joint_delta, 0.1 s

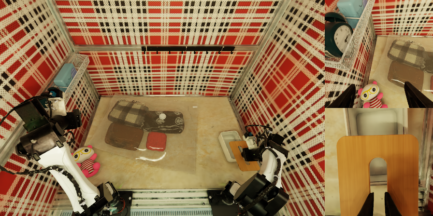R joints -44 67 49 -59 -15 -45, 193 -428 116, 33 3 -94, 4 -100 -2, 15. L joints 38 71 111 -77 20 21, 249 429 432, 80 20 -57, 18 -98 -9, 70. Camera -107 53 912, 63 -2 -78, -1 -100 1

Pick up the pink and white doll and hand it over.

R438551554498458400509 L395453431512326431507
